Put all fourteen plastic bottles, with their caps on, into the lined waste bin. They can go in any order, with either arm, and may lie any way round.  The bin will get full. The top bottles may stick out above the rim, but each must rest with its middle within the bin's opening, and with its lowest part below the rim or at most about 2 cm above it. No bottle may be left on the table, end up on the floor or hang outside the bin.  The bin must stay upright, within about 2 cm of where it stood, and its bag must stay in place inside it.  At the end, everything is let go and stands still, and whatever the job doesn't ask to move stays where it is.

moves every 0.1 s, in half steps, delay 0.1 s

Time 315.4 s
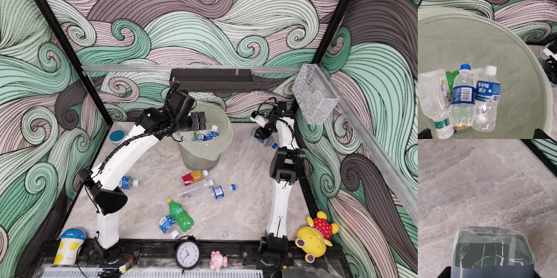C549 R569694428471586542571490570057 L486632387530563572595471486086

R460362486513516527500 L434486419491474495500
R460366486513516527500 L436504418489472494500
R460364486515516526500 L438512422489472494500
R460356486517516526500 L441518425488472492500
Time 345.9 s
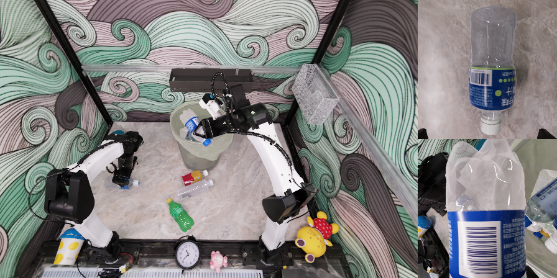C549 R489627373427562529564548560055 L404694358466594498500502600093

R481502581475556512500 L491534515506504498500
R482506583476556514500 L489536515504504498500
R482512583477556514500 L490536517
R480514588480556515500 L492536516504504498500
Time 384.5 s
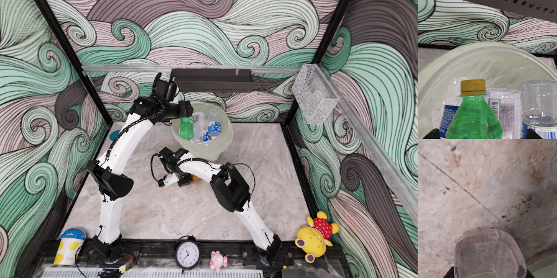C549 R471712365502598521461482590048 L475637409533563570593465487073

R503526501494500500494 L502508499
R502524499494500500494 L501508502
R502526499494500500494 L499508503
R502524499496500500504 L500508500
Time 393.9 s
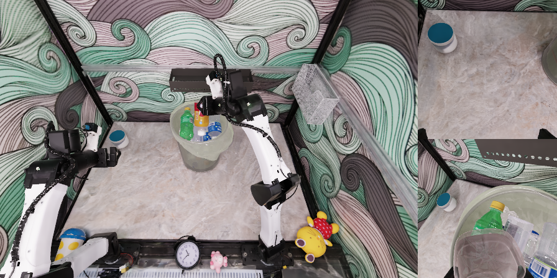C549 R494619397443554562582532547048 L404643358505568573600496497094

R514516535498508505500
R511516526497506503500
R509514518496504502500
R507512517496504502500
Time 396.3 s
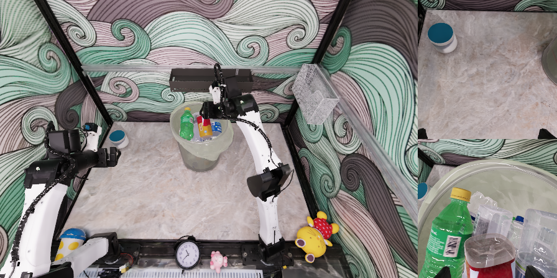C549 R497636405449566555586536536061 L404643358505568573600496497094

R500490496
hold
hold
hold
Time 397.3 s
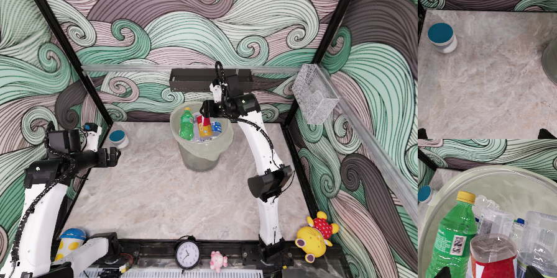C549 R498633404449564557586536537061 L404643357505568573600496497094

R498510501
R515486500504500500500
R530460501512500502500
R556460484510504498533
R574458465509506494533
R578466447507506491518
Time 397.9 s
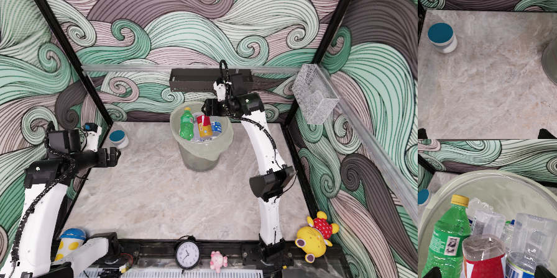C549 R503631404450564558587536535085 L404643357505568573600496497094

R576474443506504489500
R568492449503504486500
R550504469504504488500
R541514474501504487500
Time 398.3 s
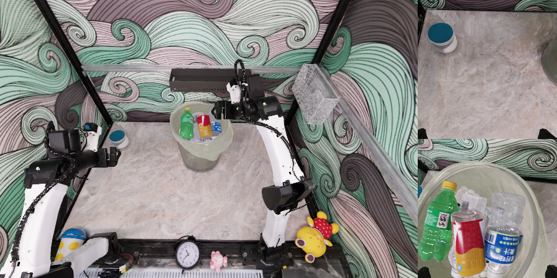C549 R514627395454565561589532532094 L404643357505568573600496497094

R537516479499504487500
R537510480502504488500
R537506480504504490500
R533504480503504492500
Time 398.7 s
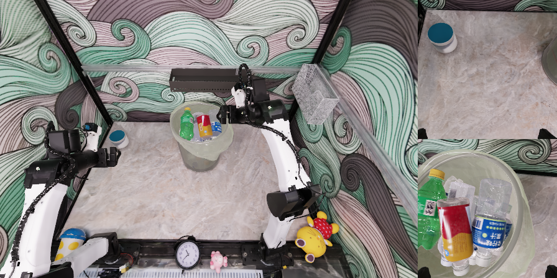C549 R519629391458568561591529530094 L404643357505568573600496497094

R526500485506504493500
R522500491506504493500
R520502492503502492500
R521502494503502492500
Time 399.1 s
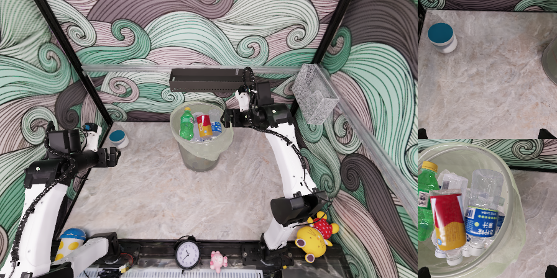C549 R523630388461568561592528528094 L404643357505568573600496497094

R521502494503504492500
R519504492502502495500
R513502495
R510500498
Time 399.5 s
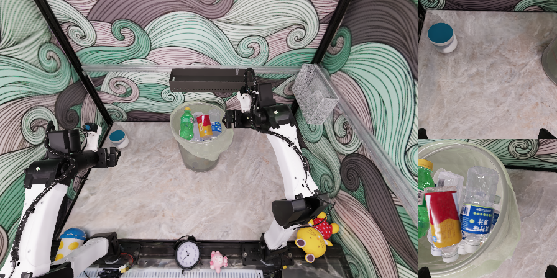C549 R525630387462569562593526527094 L404643357505568573600496497094

R506500500
R506502498
R506502498
R504500500
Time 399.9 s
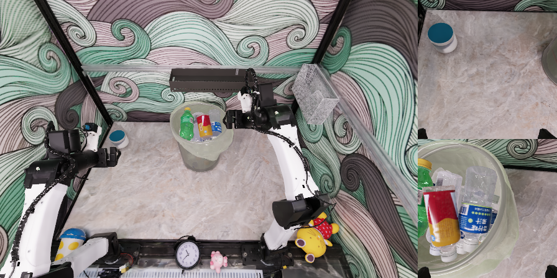C549 R525631387462569562593526528094 L404643357505568573600496497094

R504496500
R503496503
R503496501
hold
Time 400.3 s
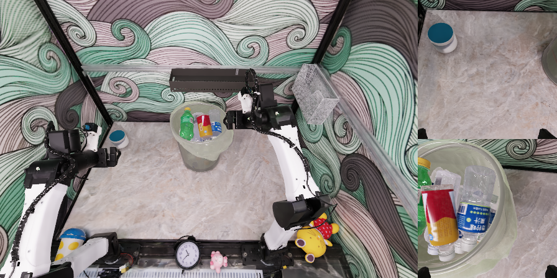C549 R526630387463569562593525528094 L404643357505568573600496497094

hold
hold
hold
hold
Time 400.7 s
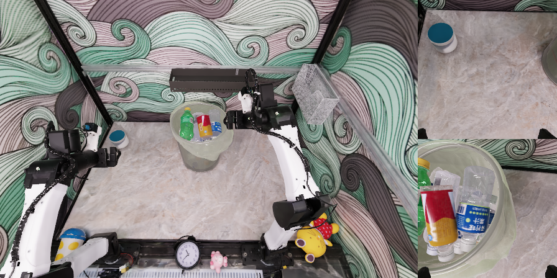C549 R526630387463569562593524528094 L404643357505568573600496497094

hold
hold
hold
hold
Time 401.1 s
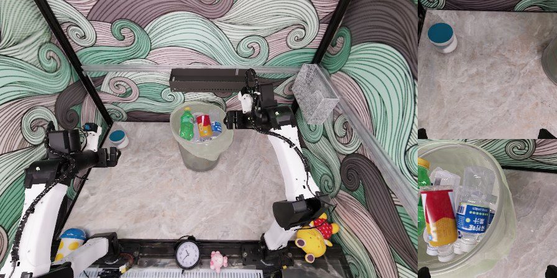C549 R526630387463569562593524528094 L404643357505568573600496497094

hold
hold
hold
hold
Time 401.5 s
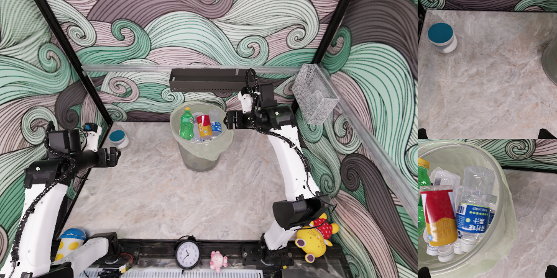C549 R526630387463569562593524528094 L404643357505568573600496497094

done
